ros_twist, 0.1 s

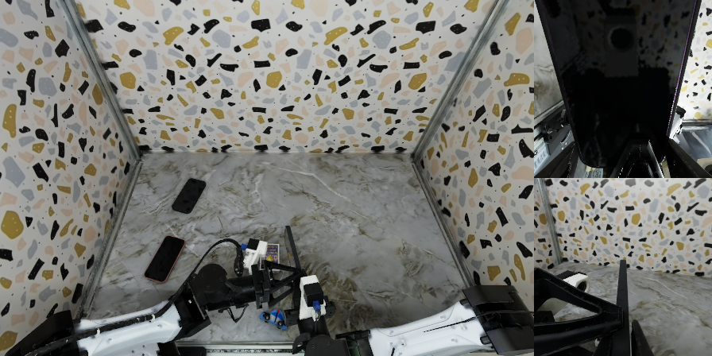R 127 -21 247, 98 17 1, 17 -98 3, 15. L 124 -6 232, 19 -98 1, 0 0 100, 74. Camera -138 62 889, 65 -1 -76, 0 -100 1

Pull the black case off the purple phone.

right_twist: {linear: {x: 0.000, y: 0.000, z: 0.000}, angular: {x: 0.00, y: 0.00, z: 0.00}}
right_gripper: {position: 0.013}
left_twist: {linear: {x: 0.000, y: 0.000, z: 0.000}, angular: {x: 0.00, y: 0.00, z: 0.00}}
left_gripper: {position: 0.050}
